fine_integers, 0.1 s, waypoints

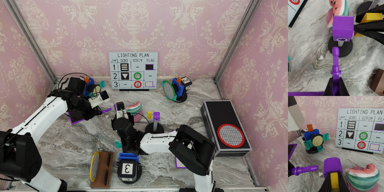R 356 69 175, 94 28 -19, 28 -96 -2, 12. L 353 168 165, 29 -46 -84, -89 -45 -5, 10. Camera -127 -39 879, 63 -1 -77, -1 -100 1
35609,6875,17487,-22594,-3025,-18603,1188,35341,16796,16471,23756,-14799,7350,966

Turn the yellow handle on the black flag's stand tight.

35590,6667,16688,-22829,-3344,-18420,1032,35858,16006,15753,22365,-15986,7333,0
